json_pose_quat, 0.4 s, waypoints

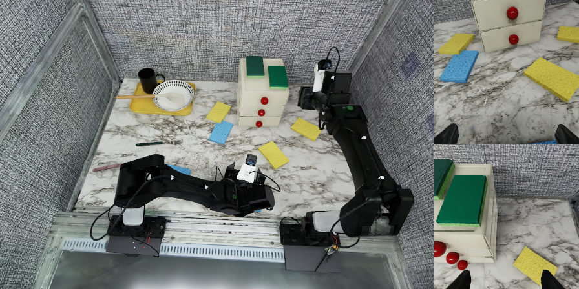R 406 -279 301, 85 3 -53, 3 -100 -1, 60. L 190 -74 137, 90 -16 -40, -21 -97 -9, 84. Camera -200 6 900, 54 3 -84, 5 -100 0
{"right": {"position": [0.406, -0.279, 0.301], "rotation": [0.014, -0.875, -0.010, -0.485], "gripper": 0.060}, "left": {"position": [0.190, -0.074, 0.137], "rotation": [0.022, 0.829, -0.112, 0.548], "gripper": 0.084}}

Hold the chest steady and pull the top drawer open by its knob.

{"right": {"position": [0.389, -0.171, 0.217], "rotation": [0.007, -0.817, -0.014, -0.577]}, "left": {"position": [0.282, -0.006, 0.271], "rotation": [-0.068, 0.804, -0.091, 0.584]}}
